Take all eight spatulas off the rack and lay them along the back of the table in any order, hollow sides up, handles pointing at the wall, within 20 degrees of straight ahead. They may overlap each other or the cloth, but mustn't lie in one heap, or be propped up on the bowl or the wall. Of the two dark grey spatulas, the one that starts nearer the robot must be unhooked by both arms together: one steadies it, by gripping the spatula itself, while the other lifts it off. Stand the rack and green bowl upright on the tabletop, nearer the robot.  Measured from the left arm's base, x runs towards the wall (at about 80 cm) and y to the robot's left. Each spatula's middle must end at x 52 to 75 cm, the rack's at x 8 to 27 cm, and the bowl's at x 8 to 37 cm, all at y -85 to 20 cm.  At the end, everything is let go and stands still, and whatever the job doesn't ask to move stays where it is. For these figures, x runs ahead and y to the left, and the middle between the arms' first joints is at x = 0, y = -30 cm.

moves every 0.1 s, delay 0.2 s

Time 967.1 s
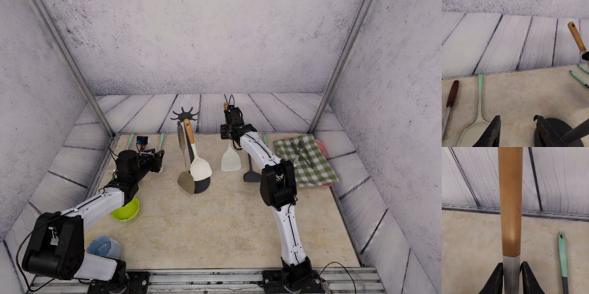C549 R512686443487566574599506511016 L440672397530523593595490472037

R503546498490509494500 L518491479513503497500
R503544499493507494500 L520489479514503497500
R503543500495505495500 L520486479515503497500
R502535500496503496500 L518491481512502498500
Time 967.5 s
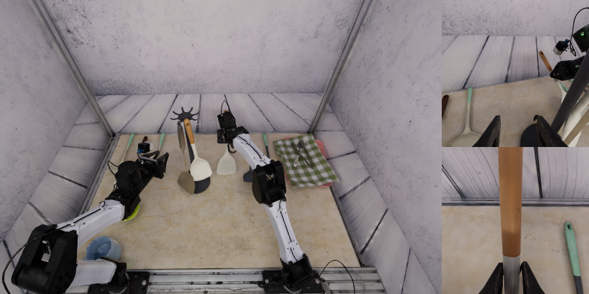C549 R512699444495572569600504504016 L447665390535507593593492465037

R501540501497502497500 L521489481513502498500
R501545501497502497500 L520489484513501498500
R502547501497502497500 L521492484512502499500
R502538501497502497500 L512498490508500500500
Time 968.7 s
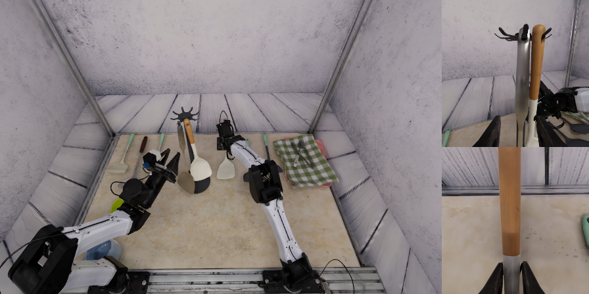C549 R511713447496571570600504503016 L462649378542474587590497456037

R504534497495502496500 L509518499499500504500
R504532496495502496500 L507520500498500504500
R504530495495502496500 L504522502497500504500
R504528494495502496500 L503523503496499504500
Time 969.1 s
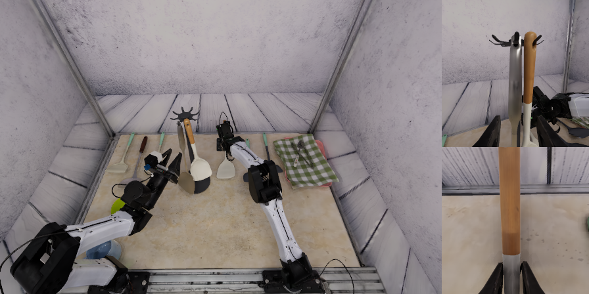C549 R511715448495571570600504503016 L464647376542470586589498455037

R504527494495502496500 L503525504496499505500
R504527494495502496500 L504526504495500505500
R504527494495502496500 L504526504495500505500
R505526494495502496500 L503522503495500504500
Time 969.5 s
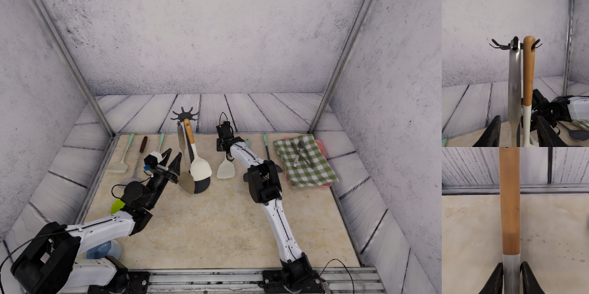C549 R511715448495571570600504503016 L464648376542469586590498456037

R505522494495501496500 L502512501497500502500
R505518493495501497500 L502504500
R503513492495500497500 L501503500
R502508493495500498500 L500503501
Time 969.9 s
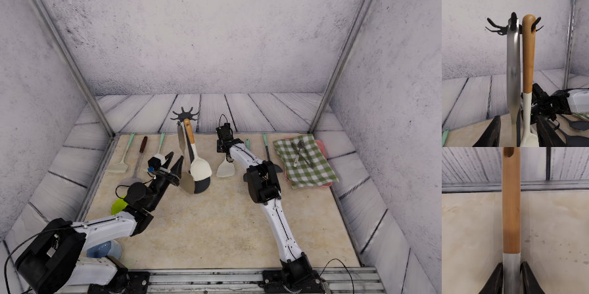C549 R512720448498571570600502500016 L465652377543474587590500456037

R502505494496499499500 L500502501
R501502496
R499497499
R497495501
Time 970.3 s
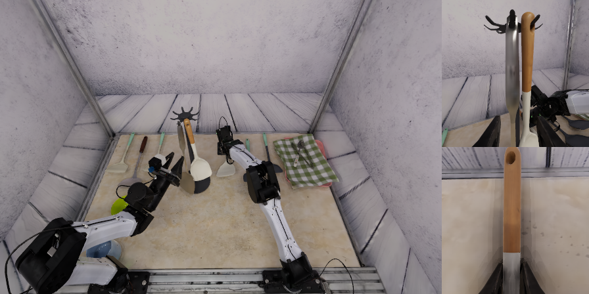C549 R513723446500575567600500500016 L465653377543474587590500456037

R497494502
R498494503
R497493503
R497493503
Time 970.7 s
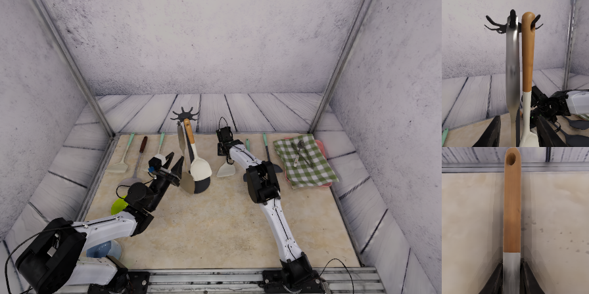C549 R513723445500575566600500500016 L465653377543475587590500456037

R497493503
R498493503
R499493503
R499493503
R499494503
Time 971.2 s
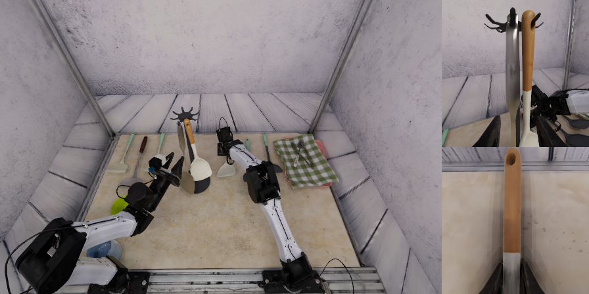C549 R513724445499576565600500501016 L465653377543475587590500456037

R499494503502500500519 L503497510
R499494503502501500519 L506494521501499500500
R500494503502501500513 L506493520
R501495502 L506488520
R501495502 L503487518
